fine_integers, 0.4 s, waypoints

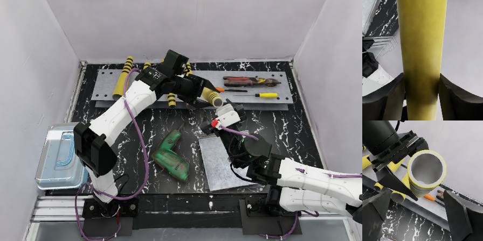R 235 -72 333, 92 36 15, 29 -89 36, 73. L 304 -68 294, 20 -75 -62, 69 -35 64, 43. Camera -174 33 940, 51 1 -86, 0 -100 -1
23528,-7223,33330,-19123,-7422,-23760,7269,30442,-6838,29441,20412,9518,-1882,4322

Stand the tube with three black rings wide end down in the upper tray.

24316,-6905,35782,-18671,-6806,-23831,7300,30442,-6838,29442,20411,9519,-1882,0
